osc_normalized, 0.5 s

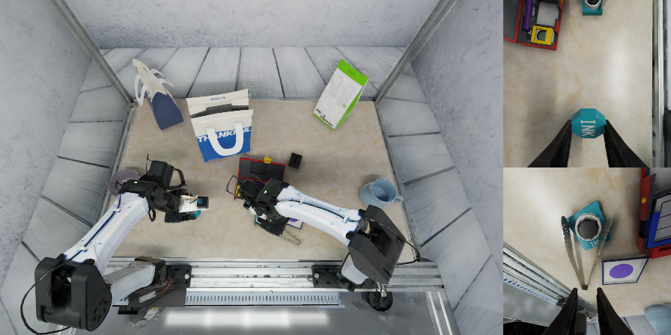R 153 -90 71, -11 -17 -98, 87 -49 -1, 25. L 198 202 79, 0 -43 -90, -100 0 -1, 40. Camera 0 0 850, 43 0 -90, 0 -100 0

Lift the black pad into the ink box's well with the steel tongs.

[-0.041, -0.040, -0.077, 0.374, -0.239, -0.018, 0.06, 0.000, 0.000, 0.000, 0.000, 0.000, 0.000, 1.00]
